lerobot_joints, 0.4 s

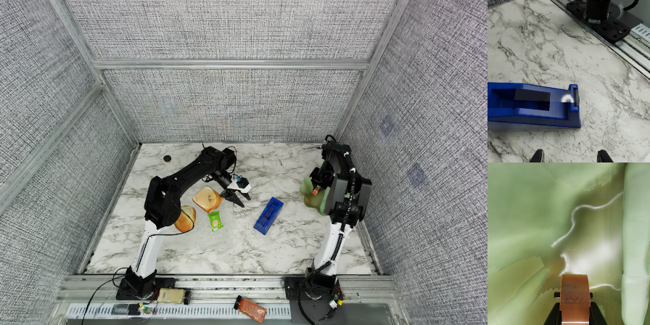R joints -13 122 103 -75 -3 24, 385 -391 75, -5 6 -100, -62 -78 -1, 18. L joints -34 133 119 -82 57 97, 280 -56 149, -51 -67 -54, -79 61 0, 37. Camera -125 -50 885, 64 0 -77, 0 -100 0
{"right_j1.pos": -13.3, "right_j2.pos": 121.6, "right_j3.pos": 102.8, "right_j4.pos": -74.7, "right_j5.pos": -2.7, "right_j6.pos": 24.3, "right_grip.pos": 19, "left_j1.pos": -34.1, "left_j2.pos": 132.6, "left_j3.pos": 119.5, "left_j4.pos": -82.3, "left_j5.pos": 56.8, "left_j6.pos": 96.7, "left_grip.pos": 40}

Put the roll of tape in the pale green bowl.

{"right_j1.pos": -13.5, "right_j2.pos": 124.0, "right_j3.pos": 101.3, "right_j4.pos": -72.1, "right_j5.pos": -2.6, "right_j6.pos": 24.1, "right_grip.pos": 34, "left_j1.pos": -33.8, "left_j2.pos": 133.2, "left_j3.pos": 119.6, "left_j4.pos": -84.2, "left_j5.pos": 57.1, "left_j6.pos": 97.8, "left_grip.pos": 41}
